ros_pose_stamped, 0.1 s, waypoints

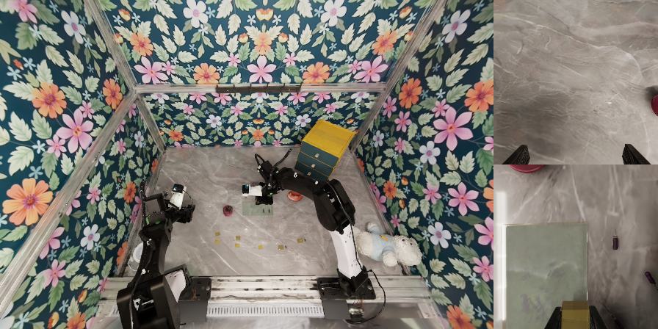R 361 15 31, 0 42 -91, 100 -1 -1, 20. L 294 329 125, 73 -20 -65, -26 -97 1, 70. Camera -113 62 906, 63 0 -78, 0 -100 -1
right_pose: {position: {x: 0.3615, y: 0.0146, z: 0.0308}, orientation: {x: -0.694, y: -0.687, z: -0.151, w: 0.154}}
right_gripper: {position: 0.0195}
left_pose: {position: {x: 0.2941, y: 0.3287, z: 0.1253}, orientation: {x: 0.901, y: -0.116, z: 0.413, w: 0.060}}
left_gripper: {position: 0.0699}

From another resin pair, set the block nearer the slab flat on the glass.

right_pose: {position: {x: 0.3611, y: 0.0134, z: 0.0269}, orientation: {x: -0.700, y: -0.683, z: -0.145, w: 0.148}}
right_gripper: {position: 0.0000}
left_pose: {position: {x: 0.2949, y: 0.3293, z: 0.1261}, orientation: {x: 0.900, y: -0.119, z: 0.416, w: 0.055}}
left_gripper: {position: 0.0704}
